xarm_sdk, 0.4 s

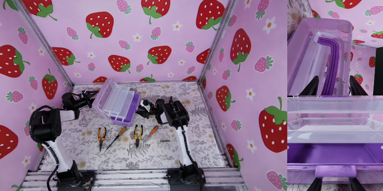R 430 -39 52, 25 96 -12, 97 -25 0, 45. L 475 224 180, 55 -84 -3, 19 9 98, 52. Camera -121 -100 900, 63 2 -78, -2 -100 -3
right.set_servo_cartesian([430.1, -38.8, 51.8, 177.9, -82.9, 77.4])
right.set_gripper_position(413)
left.set_servo_cartesian([474.7, 224.2, 180.1, 92.0, 12.1, 33.6])
left.set_gripper_position(478)

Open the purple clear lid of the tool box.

right.set_servo_cartesian([430.6, -40.4, 51.9, 176.0, -82.9, 78.9])
right.set_gripper_position(0)
left.set_servo_cartesian([443.9, 245.0, 193.5, 91.8, 7.3, 33.0])
left.set_gripper_position(643)
